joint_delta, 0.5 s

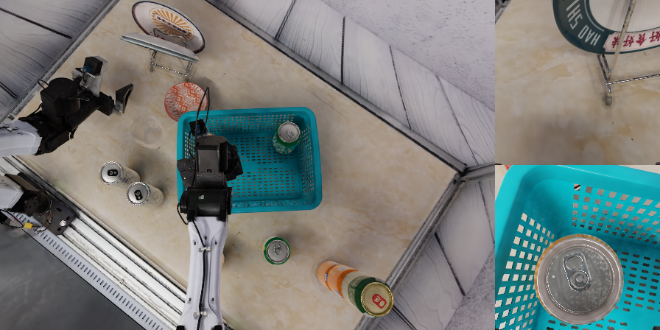R joints 37 105 80 -33 -8 -12, 359 -10 134, 35 43 -83, 78 -63 0, 84. L joints 2 87 24 34 -6 0, 382 336 85, 87 13 -48, 11 -99 -6, 88. Camera 277 -188 960, 15 11 -98, 59 -81 0

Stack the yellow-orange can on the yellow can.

R507553500570506510501
